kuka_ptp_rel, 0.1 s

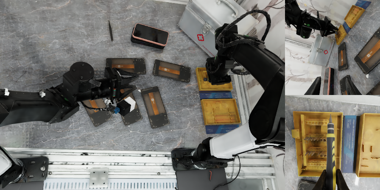R joints -9 96 63 -53 15 80, 289 -390 66, 0 -27 -96, -100 -2 0, 15. L joints -46 99 34 52 27 71, 246 -66 135, 26 -94 -21, -46 7 -88, 42. Camera -8 10 707, 34 -17 -93, -6 -99 15

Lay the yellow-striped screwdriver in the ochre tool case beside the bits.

R: PTP_REL {A1 -0.20, A2 0.44, A3 -0.73, A4 1.24, A5 -0.07, A6 -0.19}
R: GRIP(0.0)
L: GRIP(42.3)
